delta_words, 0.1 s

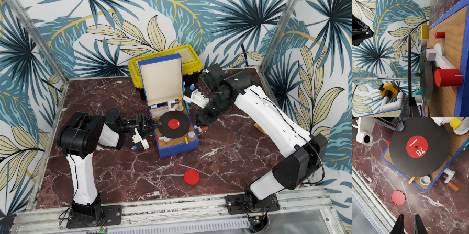R 76 643 396, -41 91 3, 62 25 75, 16. L -85 756 457, 100 -1 4, 1 100 0, 3. Camera 882, -1 84 55, 100 1 0

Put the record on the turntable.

R open 1 L left 2 down 2 tipaway 0 close 3
